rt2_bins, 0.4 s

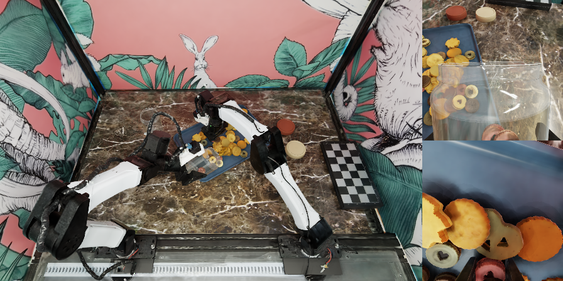R 444 13 19, 9 11 -99, 71 -70 -1, 28. L 249 58 128, 21 -82 -53, -96 -26 2, 82. Camera -139 8 871, 55 1 -83, 0 -100 -2

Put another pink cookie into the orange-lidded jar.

0 128 128 135 130 126 128 190 128 128 128 128 128 128 142
